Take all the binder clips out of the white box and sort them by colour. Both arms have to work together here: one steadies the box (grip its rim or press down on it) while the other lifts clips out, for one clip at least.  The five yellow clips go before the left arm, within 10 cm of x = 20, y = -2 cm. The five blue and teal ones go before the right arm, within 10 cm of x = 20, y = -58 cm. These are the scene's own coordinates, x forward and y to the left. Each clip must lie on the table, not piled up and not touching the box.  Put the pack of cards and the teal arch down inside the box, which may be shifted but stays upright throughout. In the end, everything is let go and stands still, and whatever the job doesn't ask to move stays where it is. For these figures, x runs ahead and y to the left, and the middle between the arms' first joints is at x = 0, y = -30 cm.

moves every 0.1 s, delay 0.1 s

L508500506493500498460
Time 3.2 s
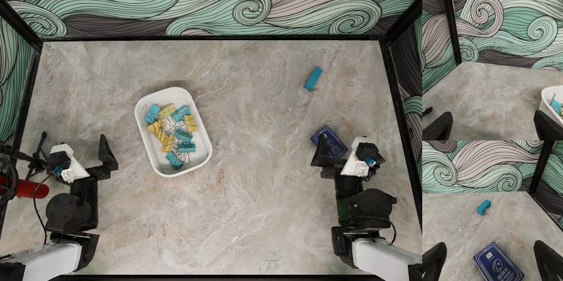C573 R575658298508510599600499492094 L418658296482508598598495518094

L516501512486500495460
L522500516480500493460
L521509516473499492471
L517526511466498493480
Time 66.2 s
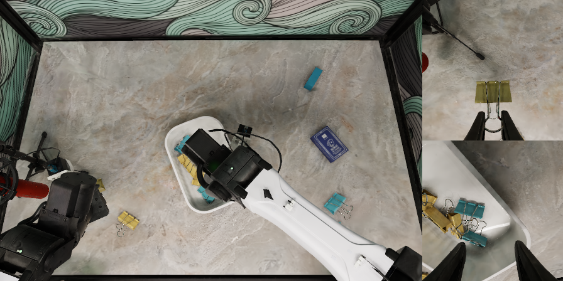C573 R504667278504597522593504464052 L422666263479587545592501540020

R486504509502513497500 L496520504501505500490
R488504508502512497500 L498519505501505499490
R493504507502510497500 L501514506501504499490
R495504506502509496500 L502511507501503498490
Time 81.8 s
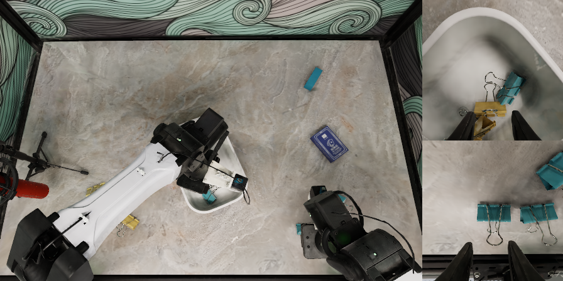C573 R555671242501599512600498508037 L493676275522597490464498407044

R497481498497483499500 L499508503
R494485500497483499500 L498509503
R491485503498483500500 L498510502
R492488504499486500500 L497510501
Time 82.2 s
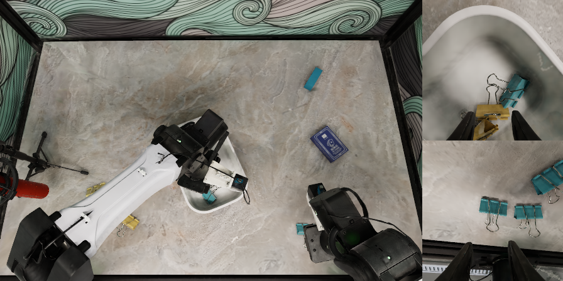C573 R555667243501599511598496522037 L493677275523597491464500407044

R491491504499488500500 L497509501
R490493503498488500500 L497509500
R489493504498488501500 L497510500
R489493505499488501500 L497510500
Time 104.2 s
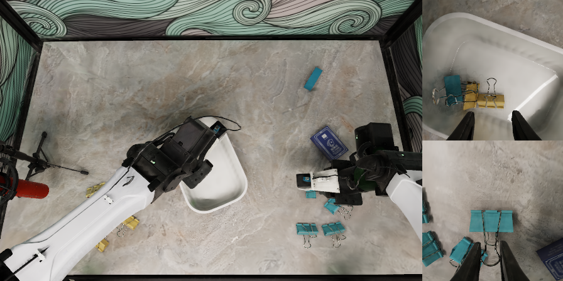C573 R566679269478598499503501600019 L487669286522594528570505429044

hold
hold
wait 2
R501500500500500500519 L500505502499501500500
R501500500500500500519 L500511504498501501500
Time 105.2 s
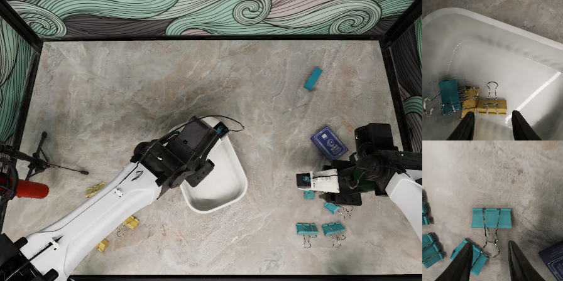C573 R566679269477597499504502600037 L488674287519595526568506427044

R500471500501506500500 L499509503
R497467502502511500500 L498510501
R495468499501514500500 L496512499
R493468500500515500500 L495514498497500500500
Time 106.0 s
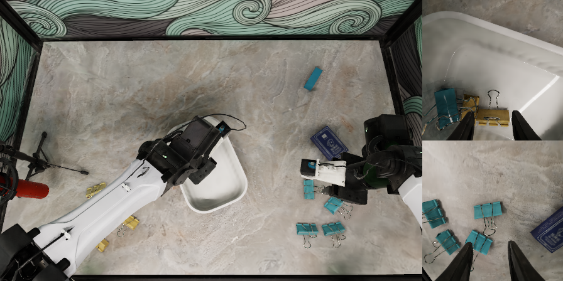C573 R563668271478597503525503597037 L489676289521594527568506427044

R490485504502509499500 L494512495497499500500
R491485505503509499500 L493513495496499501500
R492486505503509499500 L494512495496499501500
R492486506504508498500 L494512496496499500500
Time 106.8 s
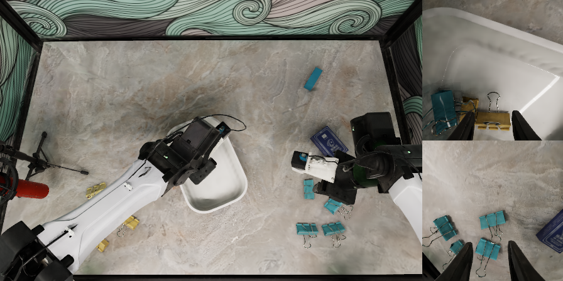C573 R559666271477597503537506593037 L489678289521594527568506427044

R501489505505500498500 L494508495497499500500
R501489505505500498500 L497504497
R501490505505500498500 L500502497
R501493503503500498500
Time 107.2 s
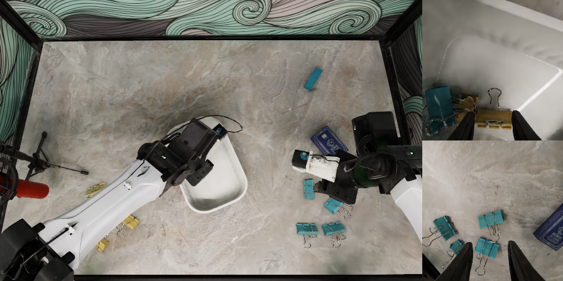C573 R559664272478597506537502593037 L487680288520595525569505427044

R501498501
hold
hold
hold
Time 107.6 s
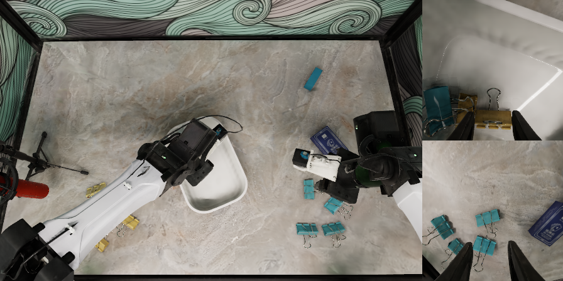C573 R559663273479598508537500593037 L487680288520595525569504427044

hold
hold
L500500500500500500460
L500500500500500500460
L500499500500500500476
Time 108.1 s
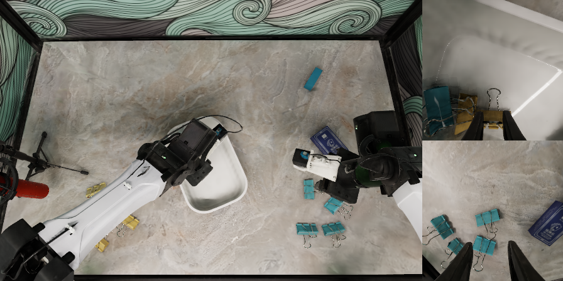C573 R559663273480598508537500593037 L487680288520595525569504427019

L500499500500500500482
L500500500500500500482
L500499500500500500482
L500490500
L500481499
L500465500
L501450501
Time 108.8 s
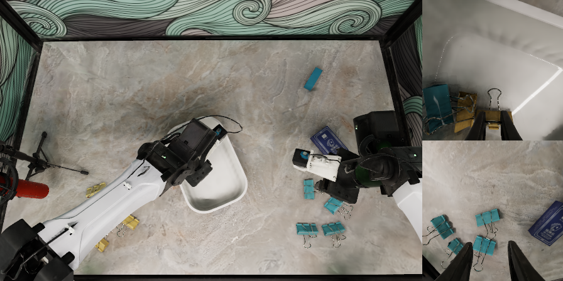C573 R559663273480598508537500593037 L486679287519595523569504427019

L502436502
L500429500
L497435497
L495445494
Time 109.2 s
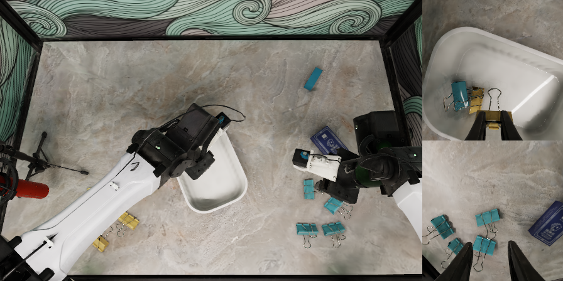C573 R559663273480598508537500593037 L489661290521594526569505428019

L494465492
L494480492
L494488493
L496489496
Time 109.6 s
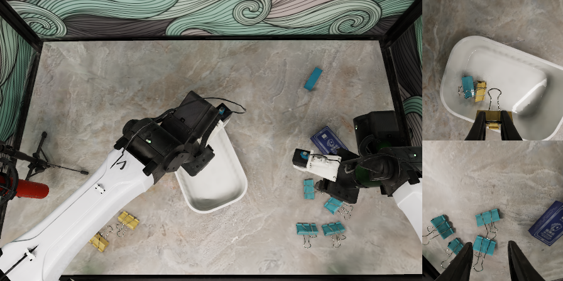C573 R559663273480598508537500593037 L488656289519595524569504428019

L499488498
L500488499
L500487500
L500488501
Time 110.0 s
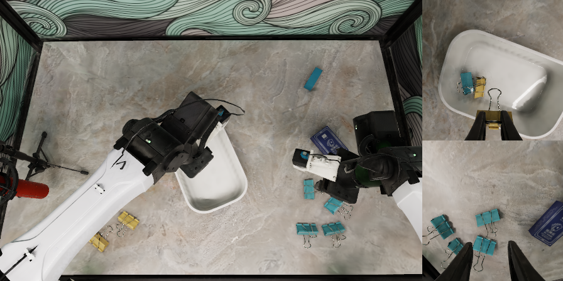C573 R559663273480598508537501593037 L487655288519595523569504428019

L501491501
L501496501
hold
L500503500
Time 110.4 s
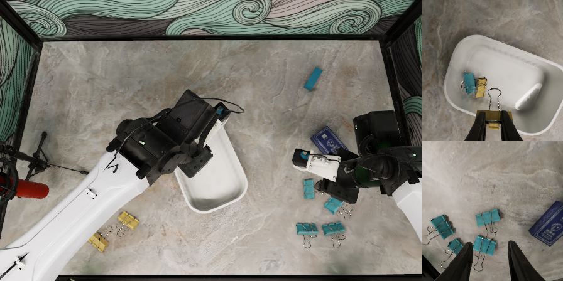C573 R559663273480598508537501593037 L487652288520595525569504428019

L500503500
L500503500
L500503500
L500503500
L500503500
L500502500
L500502500
L500502500
L500502500
L500502500
L500502500
L500502500
L500502500
R486500505500501501509 L490498495499504501490
R472500510500502502509 L479494490499509501490
R461499515501503502505 L470493485499512501490
R458496522503505503500 L464490483500513500490
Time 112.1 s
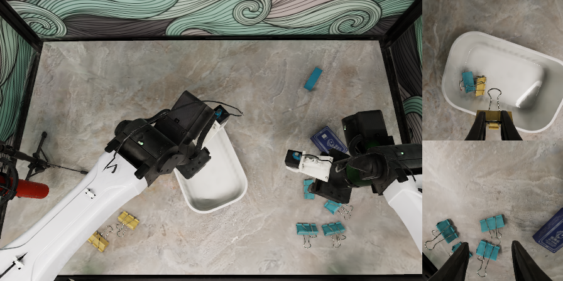C573 R552665272479598503535505593045 L483653286520595522565503424019

R460494525504507503500 L466488483501513499490
R460494527504508503500 L469494482500514499490
R459494527504508503500 L471500481500515500490
R460494525504508503500 L472503482499514500490
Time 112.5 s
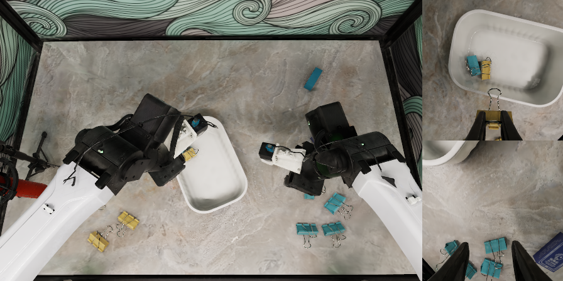C573 R539665277478597504537505593045 L473651282523595520557503418019

R460494526504508503500 L473504483500515500490
R460494526504508503500 L473504484500516499490
R466495524504507503500 L477504485501514499490
R465495524504507503500 L477506485501515499490
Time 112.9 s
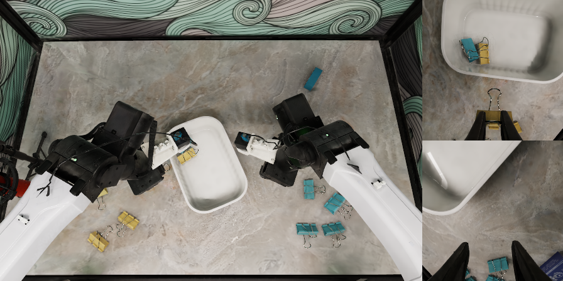C573 R525665282476597505541506591045 L463654277524596516548502412019

R464495524504507503500 L477507484501517498490
R470494523505506503500 L482505488501514498490
R468495522505506503500 L482506488501515498490
R467495523505507503500 L482508487501517498490
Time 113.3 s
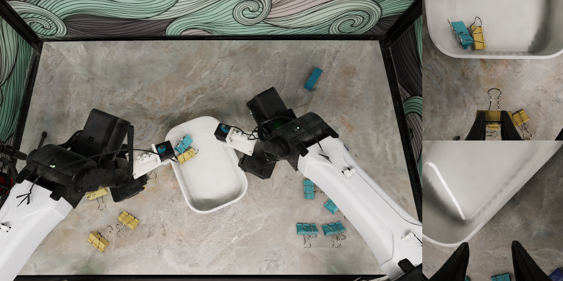C573 R515666285474596505544507590045 L456657274526596512538502407019

R462494526505507503500 L478512484500519498490
R461495526505507503500 L478513484500520498490
R464495525504508503500 L481513485500521498490
R467495524504508503500 L483513485500521498490
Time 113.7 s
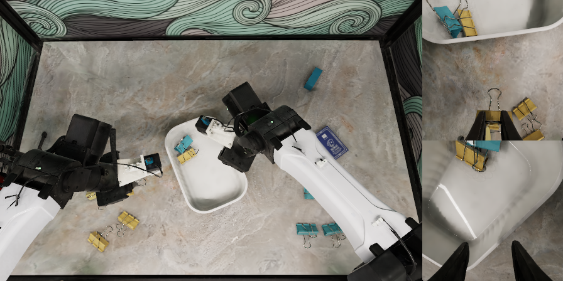C573 R503666290471596507547507588045 L448662270528596507524500403019

R470495522504508503500 L486513486500521498490
R472496520504508503500 L487514486500521497490
R474496519504507502500 L489514487500521497490
R474496519504507502500 L490516488499521497490
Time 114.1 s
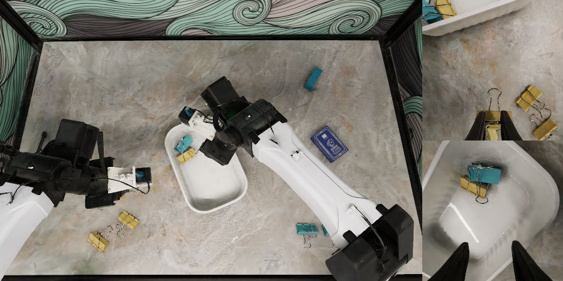C573 R493665294469595509551508586045 L443667268529596503507501400019

R476496518504507503500 L493517489498520498490
R478497517503507503500 L494519490497519498490
R479497517503507503500 L495520490497515498490
R480496517504507503500 L496518491498510497490
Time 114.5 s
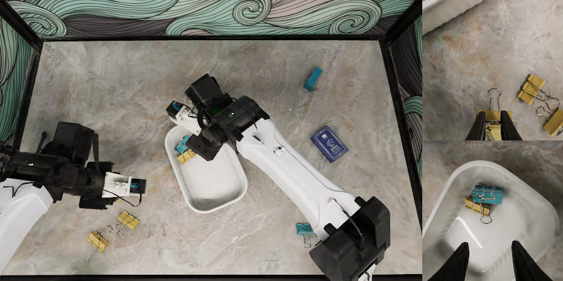C573 R486665298467594511555509583045 L440672267528596498490500400019

R486497514503506502500 L498513492498507497490
R488497512503505501500 L500511493498504497490
R489496514504505502500 L501511494498503497490
R489496513504505502500 L501512492497502498490
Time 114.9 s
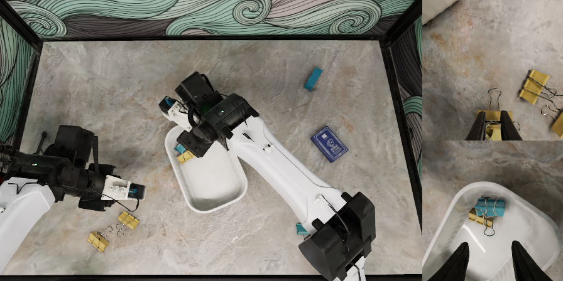C573 R481665299465593512557511581045 L439675266529596497485502401019

R492497511504504501500 L500510492497501498490
R491496513504504501500 L501509493497501498490
R490496514504504501500 L500509494497501498490
R490497514504504501500 L500510493496501498490
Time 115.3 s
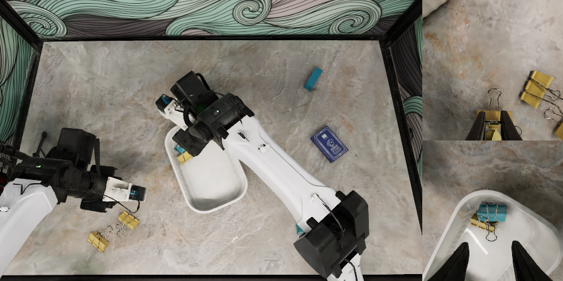C573 R479665300465593513559511580045 L439677266529596498485502401019

R492498511504504501500 L500510493496501498490
R495498509504503501500 L501507492496501498490
R497498510504502501500 L501505492497501498490
R497497510504502501500 L501503492497500498490
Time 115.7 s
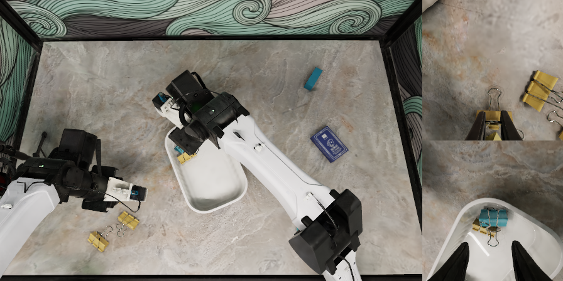C573 R477665300464593513560512579045 L439679266529596498485502401019

R498497510504502500500 L501503492496500498490
R498497510504502501500 L501502492496500498490
R497497510504502501500 L501502492496500498490
R498498508503501501500 L501502492496500498490
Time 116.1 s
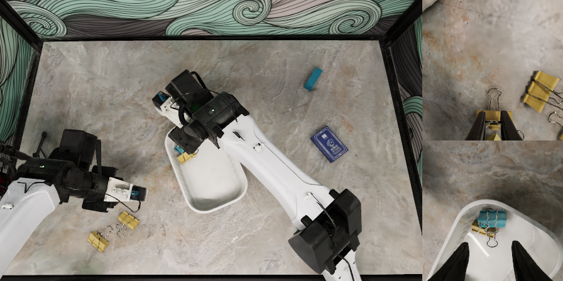C573 R477665301465592515561511579045 L439679266529596497485502401019

R498498506 L500502493496501498490
R499499504 L500501494497501499490
R500499502 L500501496
L501500498
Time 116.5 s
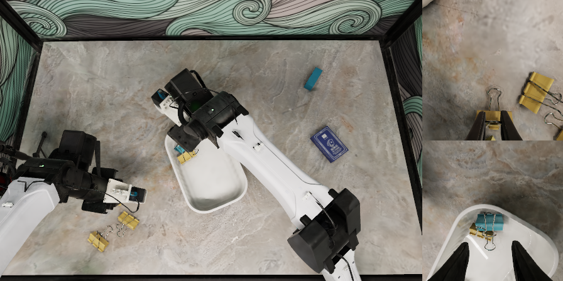C573 R477665303464592517561509579045 L439680264531595494484499401019

hold
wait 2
R500505498500500499500 L500500500500500500518
R499511496 L500500500500500500518
R499517495500501498500 L500500500500500500516
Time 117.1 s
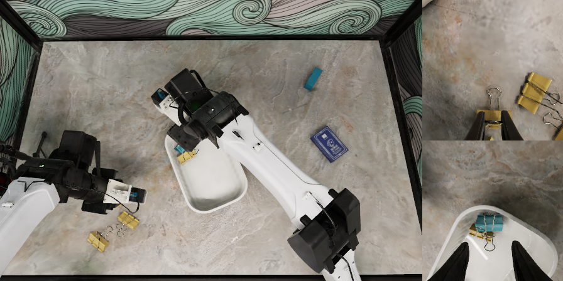C573 R476665303464592518561509579045 L439680264531595494484499401036

R500521493499501497500
R498517493 L500490500500496500500
R496514495 L500480500500493500500
R497515496 L500476501501486500500
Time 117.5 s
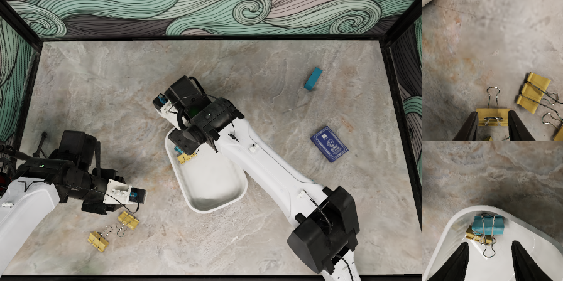C573 R476671302466592518562508578045 L439679263531595492486497401036

R497516497 L500473505503480500500
R498512497 L500474507503476500500
R498509496 L500477506502474500500
R499509495 L500479506501473500500
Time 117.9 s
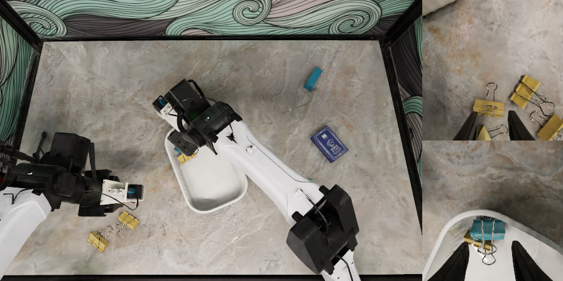C573 R476673303465592519562508578045 L439673263531595499504498400036

R500509494 L500480507501472501500
R501509493 L499485507502479501500
R501508493 L498486507502480501500
R501507494 L497487507502479502500
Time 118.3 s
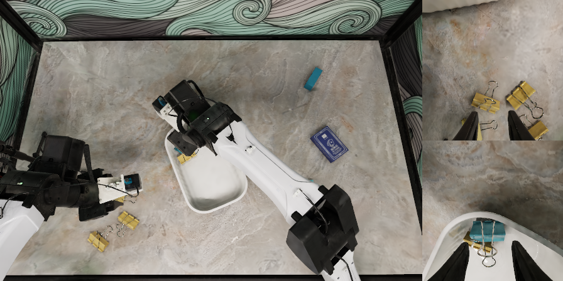C573 R476674302466592518562508578045 L439669263532595505526496403036

R500503497 L497488507503482502500
L497487507503482503500
L496487507503482503500
L496487507503481503500
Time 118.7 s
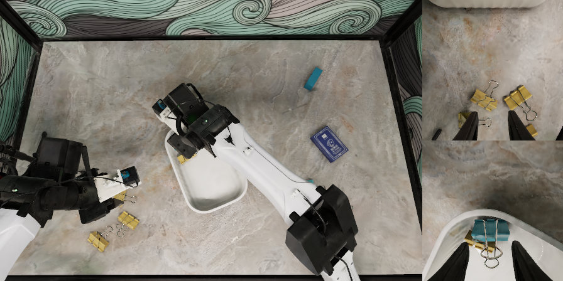C573 R476675301466593518562508578045 L440667263531595509541495409036

L496489508504485503500
L496491508504490503500
L496493508504494503500
L496494508504496503500
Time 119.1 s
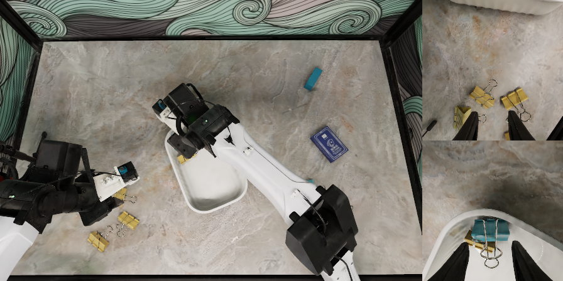C573 R476675301466593518562508578045 L440666263529595511550494414036

L496494508505497503500
L496494509505498503500
L497494508505498503500
L498494508505499502500
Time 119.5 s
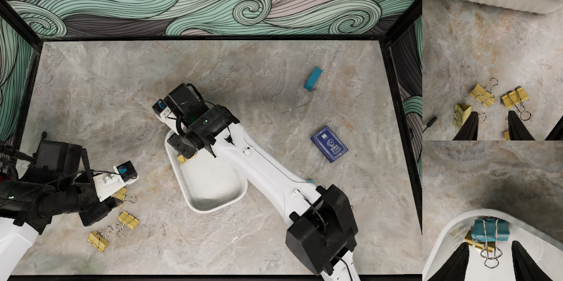C573 R476675301466593518562508578045 L439665263527595512552496415036

L499495507504500501500
L500496506
L500498503
hold
